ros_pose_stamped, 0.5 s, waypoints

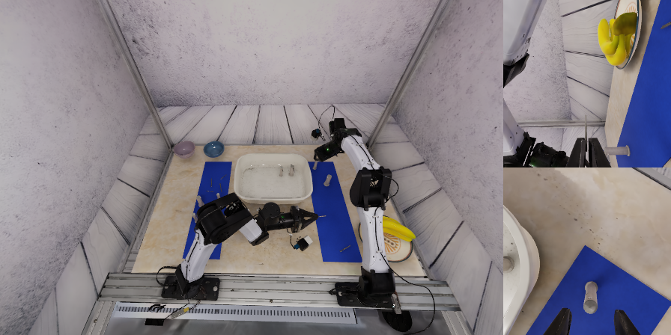R 581 -224 95, 38 25 -89, 55 -84 0, 33. L 235 -145 122, 17 -99 -1, -1 1 -100, 2. Camera -157 50 862, 65 6 -76, 4 -100 -4
right_pose: {position: {x: 0.5814, y: -0.2239, z: 0.0949}, orientation: {x: -0.931, y: -0.277, z: -0.226, w: 0.069}}
right_gripper: {position: 0.0326}
left_pose: {position: {x: 0.2354, y: -0.1446, z: 0.1223}, orientation: {x: -0.062, y: 0.708, z: -0.701, w: 0.057}}
left_gripper: {position: 0.0021}

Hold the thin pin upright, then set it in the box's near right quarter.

right_pose: {position: {x: 0.5865, y: -0.2210, z: 0.0864}, orientation: {x: -0.924, y: -0.291, z: -0.233, w: 0.082}}
right_gripper: {position: 0.0336}
left_pose: {position: {x: 0.2355, y: -0.1445, z: 0.1224}, orientation: {x: -0.061, y: 0.708, z: -0.701, w: 0.057}}
left_gripper: {position: 0.0000}
